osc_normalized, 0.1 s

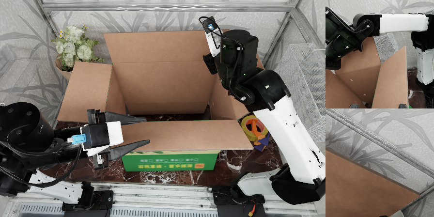R 342 -192 493, 97 -5 -22, 7 -86 50, 0. L 31 27 544, 24 -96 -15, -89 -16 -42, 39. Camera -143 -19 878, 56 1 -83, -3 -100 -3

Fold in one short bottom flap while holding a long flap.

[0.000, 0.000, 0.000, 0.000, 0.000, 0.000, 1.00, -0.049, -0.057, -0.085, 0.070, -0.151, -0.006, 0.19]
